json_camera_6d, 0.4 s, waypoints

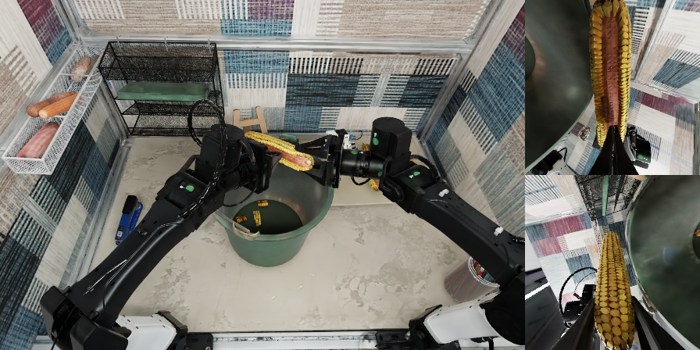R 87 -38 708, -95 -12 30, 10 79 61, 47. L 30 -42 700, 64 -30 71, 9 -89 -46, 0. Camera 885, 1 -62 -79
{"right": {"position": [0.087, -0.038, 0.708], "rotation": [0.306, -0.605, 0.735, 0.095, 0.787, 0.609], "gripper": 0.047}, "left": {"position": [0.030, -0.042, 0.700], "rotation": [-0.761, -0.355, 0.543, 0.087, -0.886, -0.456], "gripper": 0.000}}

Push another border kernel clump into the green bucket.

{"right": {"position": [0.088, -0.038, 0.709], "rotation": [0.306, -0.603, 0.737, 0.097, 0.790, 0.605], "gripper": 0.003}, "left": {"position": [0.042, -0.046, 0.717], "rotation": [-0.762, -0.355, 0.542, 0.092, -0.887, -0.453], "gripper": 0.015}}
